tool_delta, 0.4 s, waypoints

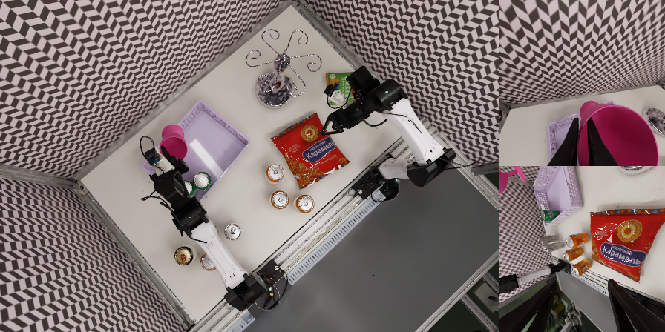R 260 1129 277, -59 74 -32, 62 67 40, 70. L -263 1067 193, -41 37 83, 87 -10 48, 11. Camera 1382, 0 99 14, 100 0 0

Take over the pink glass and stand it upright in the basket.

R497566481484493471499 L473459510513468501495
